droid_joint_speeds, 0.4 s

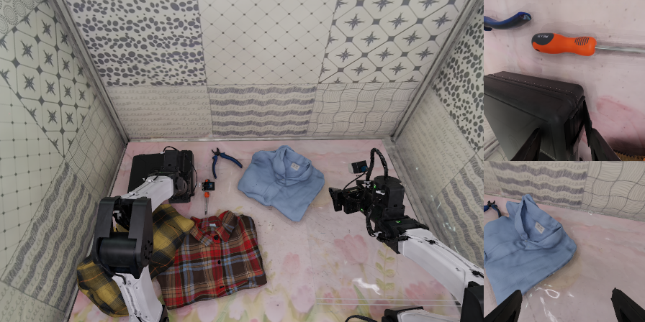R joints 8 71 37 6 -7 -4, 376 -237 169, 84 22 -49, 26 -97 0, 91. L joints -4 108 70 -21 -4 86, 450 287 64, 50 2 -87, -87 -2 -50, 49. Camera -112 77 893, 64 0 -77, -1 -100 -1

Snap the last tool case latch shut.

[0.00, 0.00, 0.00, 0.00, 0.00, 0.00, 0.02, -0.01, -0.16, -0.39, 0.57, -0.03, 0.02, 0.57]
